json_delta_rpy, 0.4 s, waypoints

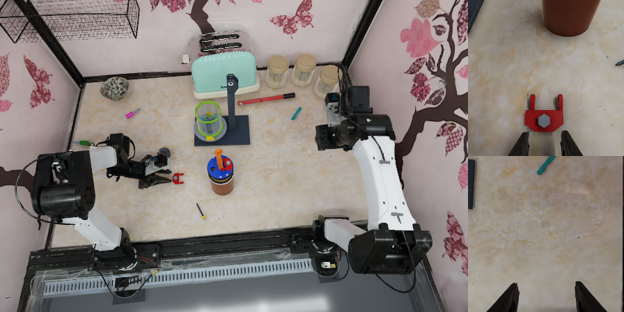R 257 -328 216, 43 0 -90, 2 -100 1, 53. L 257 184 32, 2 -76 -65, -100 -2 -1, 28. Camera -133 -28 915, 45 -3 -89, -8 -100 -1

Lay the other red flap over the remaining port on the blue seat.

{"right": {"rotation": {"roll": 0.0, "pitch": 0.1, "yaw": 0.0}}, "left": {"position": {"x": 2.2, "y": -16.0, "z": -13.5}, "rotation": {"roll": 0.0, "pitch": 0.0, "yaw": 0.3}, "grip": 0.30}}
